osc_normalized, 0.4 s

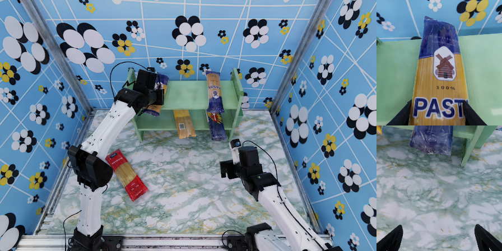R 289 -240 146, 68 15 -72, 21 -98 0, 92. L 543 96 305, 79 -8 -61, -9 -100 1, 59. Camera -115 -54 886, 64 0 -77, 0 -100 0

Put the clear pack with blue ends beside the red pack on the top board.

[0.000, 0.000, 0.000, 0.000, 0.000, 0.000, -1.00, 0.012, -0.005, 0.036, -0.016, -0.033, 0.003, 0.59]
